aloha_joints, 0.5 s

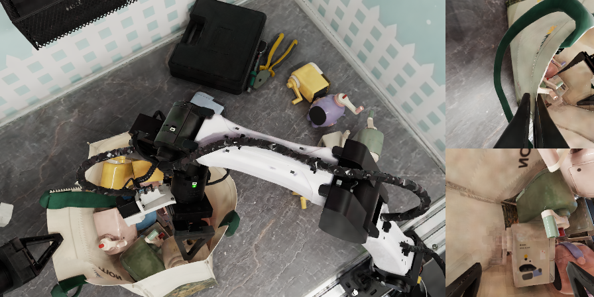R joints 34 129 118 -87 -42 -42, 270 21 152, -47 49 -73, 80 -11 -59, 94. L joints 5 100 81 -59 52 8, 367 210 187, 21 -76 -62, -22 -65 73, 4. Camera 160 1 820, 29 -18 -94, -53 -85 0
[0.085, 1.752, 1.413, -1.022, 0.908, 0.137, 0.04, 0.598, 2.249, 2.061, -1.525, -0.725, -0.742, 0.99]

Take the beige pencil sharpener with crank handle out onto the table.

[0.085, 1.752, 1.413, -1.023, 0.908, 0.139, 0.00, 0.661, 2.196, 1.878, -1.333, -0.682, -0.601, 1.00]
